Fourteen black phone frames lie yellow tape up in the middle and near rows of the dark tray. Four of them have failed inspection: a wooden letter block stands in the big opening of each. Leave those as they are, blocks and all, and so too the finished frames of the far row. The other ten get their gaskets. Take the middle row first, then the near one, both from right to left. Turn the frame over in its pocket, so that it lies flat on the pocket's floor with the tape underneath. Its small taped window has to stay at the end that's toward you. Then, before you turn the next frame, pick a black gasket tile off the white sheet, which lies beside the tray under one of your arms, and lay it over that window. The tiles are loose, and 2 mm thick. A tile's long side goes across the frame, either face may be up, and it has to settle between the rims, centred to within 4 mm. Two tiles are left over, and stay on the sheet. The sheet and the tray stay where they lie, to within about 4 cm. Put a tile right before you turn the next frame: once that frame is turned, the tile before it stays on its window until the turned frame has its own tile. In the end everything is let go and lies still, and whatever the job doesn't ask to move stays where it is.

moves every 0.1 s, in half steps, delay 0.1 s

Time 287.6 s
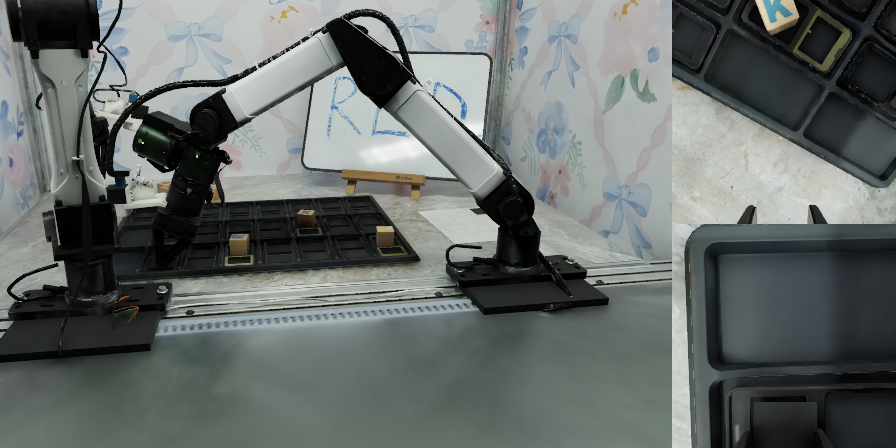C519 R429590463459591495486499599030 L399559484516598512564499423027

R498496499
R497496501
R497496501
R497496501
R497496501
R497496501
R497496501
R497496501
R497496501
R497496501
hold
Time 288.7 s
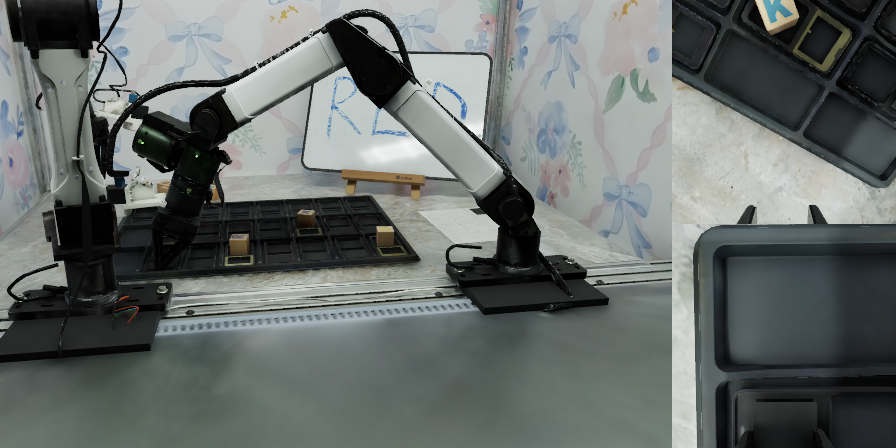C519 R429590463459591494485499599030 L399559484516598512564499423027

hold
hold
hold
R502500501500502500514
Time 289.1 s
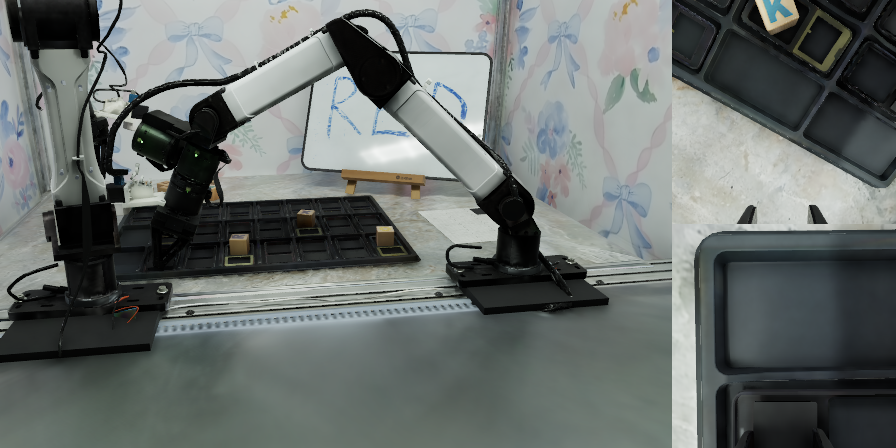C519 R428589463458591494485499599030 L399559484516598512564499423027

R503500499500502500506
hold
hold
hold
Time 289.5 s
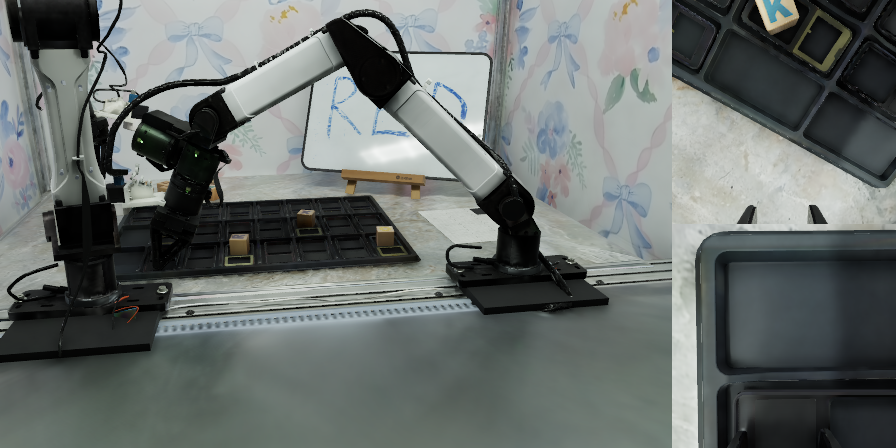C519 R428589463458591494485499599036 L399559484516598512564499423027

hold
hold
hold
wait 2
R496494503
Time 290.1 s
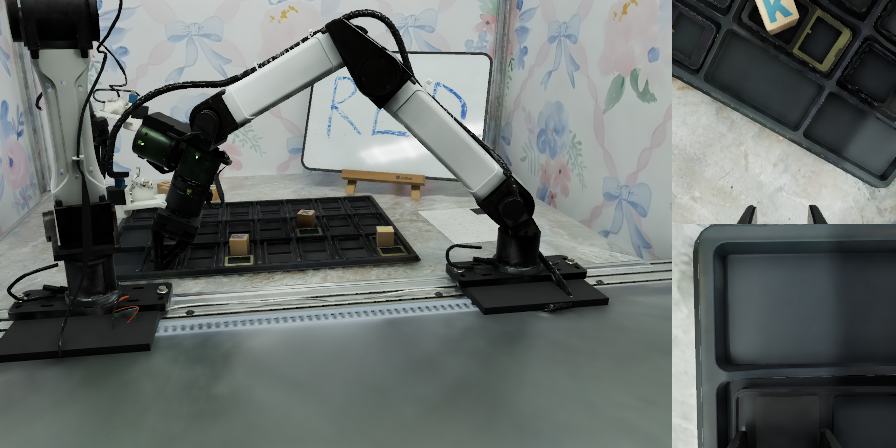C519 R429590463459591494485500599036 L399559484516598512564499423027

R497494501
R497494501
R497494501
R497494501
R499494502
R499496502
R499496502
R499496502
R499496502
R499496502
R499496502
R499496502
R500496500
R499496502
R499496502
hold
R500482500
R500468500
R500436500
R497406501
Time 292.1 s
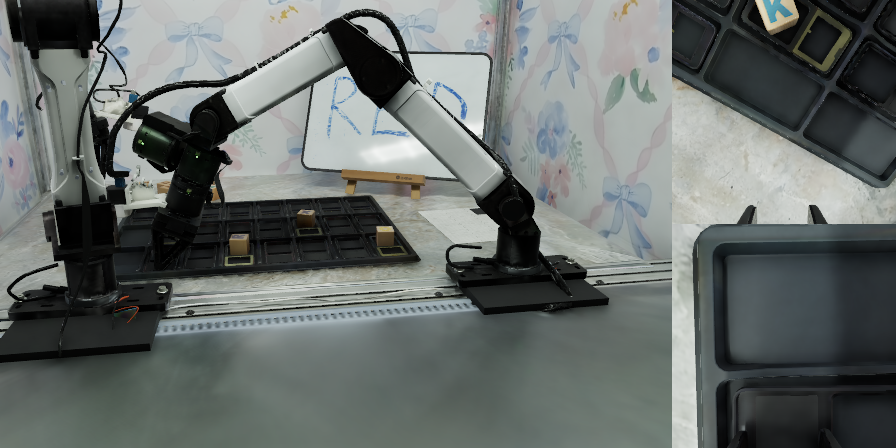C519 R429589463460591494486500599036 L399559484516598512564499423027

R505390503
R521394503
R539422504
R544444504499500493500
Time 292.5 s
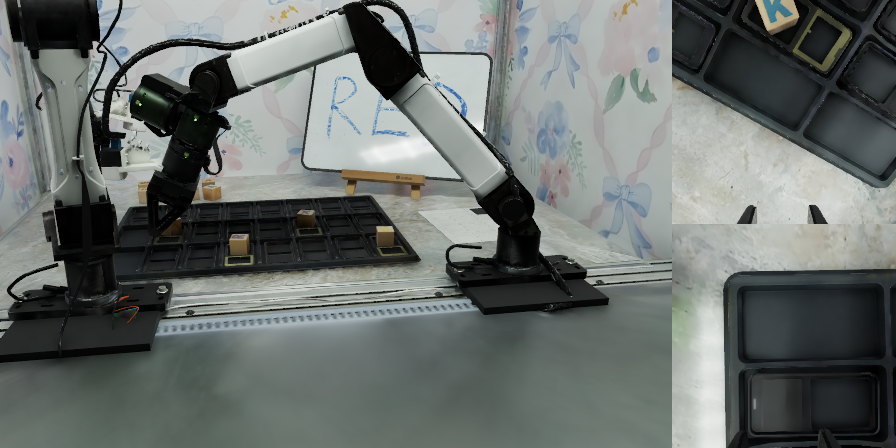C519 R429572463456590495486499599036 L399559484516598512564499423027

R537468503499498493500
R533484502499498493500
R526498503499498493500
R520504502499498493500
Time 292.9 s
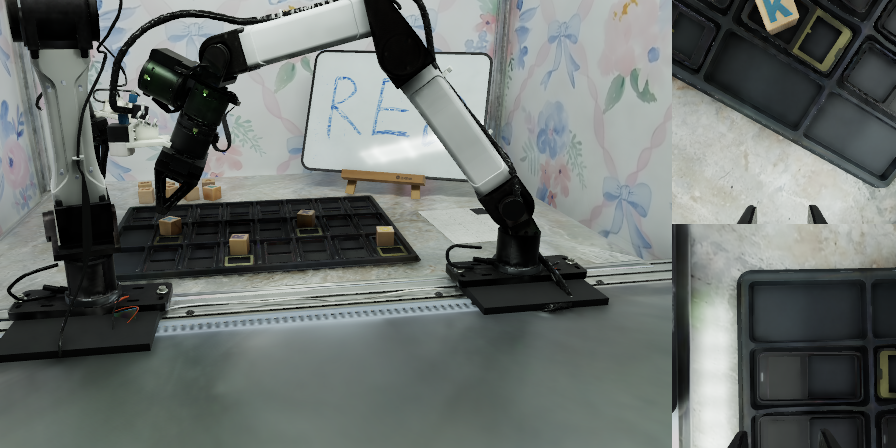C519 R433566463456590495486499599036 L399559484516598512564499423027

R512506502498498495500
R512506502
R511504501
R511504501
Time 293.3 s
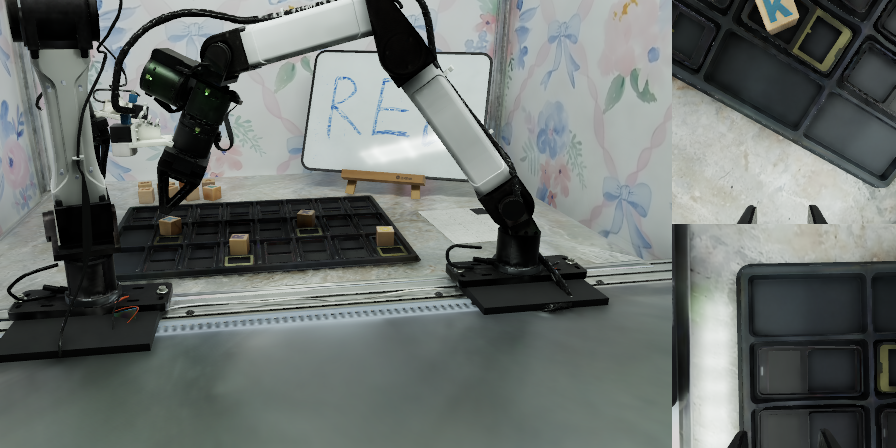C519 R433567464457590495486499599036 L399559484516598512564499423027

R507502499
R505500498
R504500497
hold
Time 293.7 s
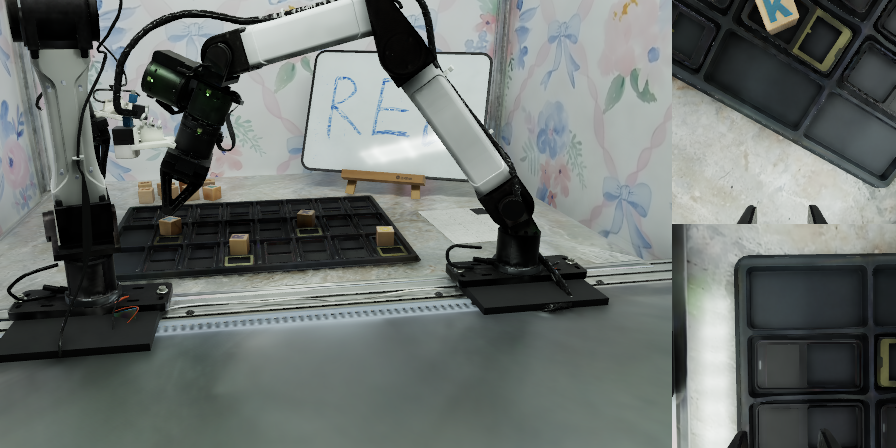C519 R434567464459591495485499599036 L399559484516598512564499423027

hold
hold
hold
hold
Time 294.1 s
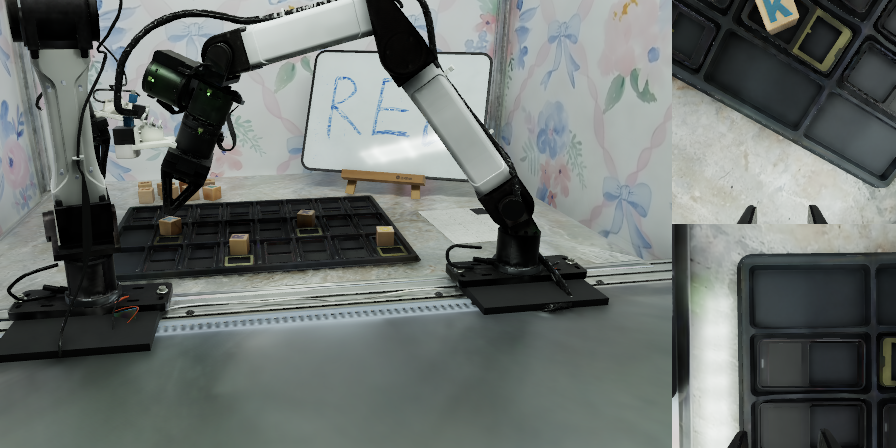C519 R435567464459591494485500599036 L399559484516598512564499423027

hold
hold
hold
hold
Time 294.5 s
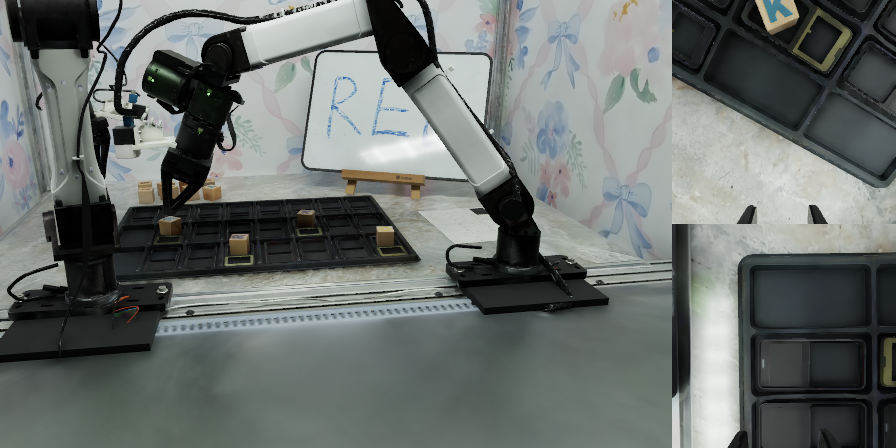C519 R435567464459591494485500599036 L399559484516598512564499423027

hold
hold
hold
hold
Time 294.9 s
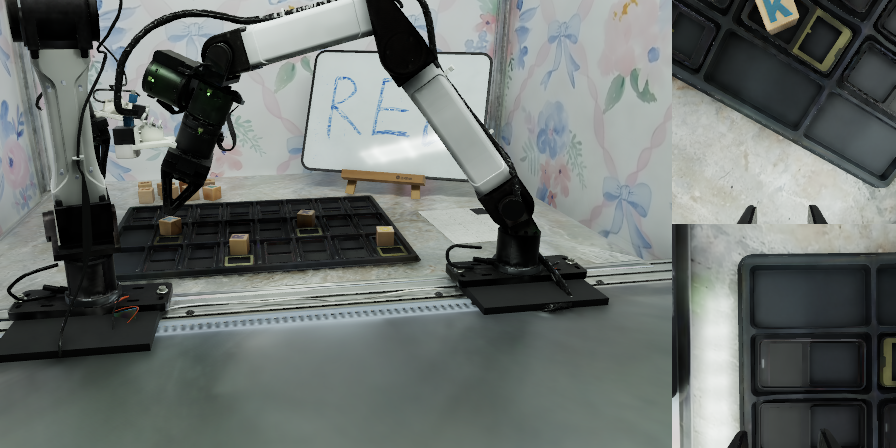C519 R435567464459591494485500599036 L399559484516598512564499423027

hold
hold
hold
hold
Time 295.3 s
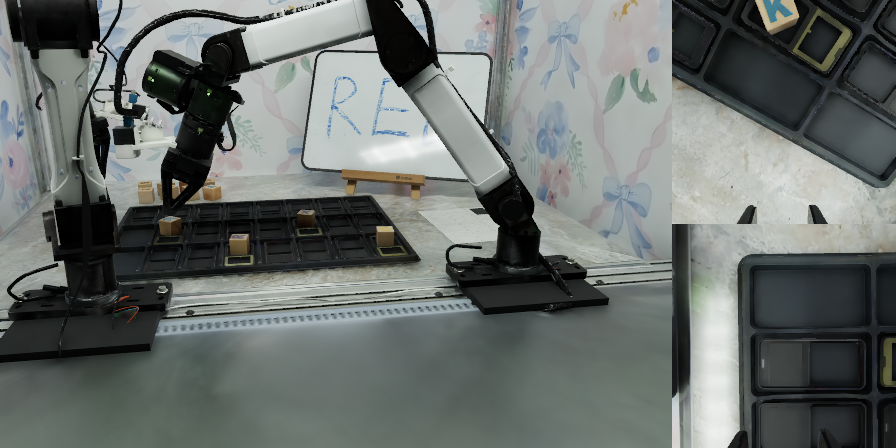C519 R435567464459591494485500599036 L399559484516598512564499423027

done
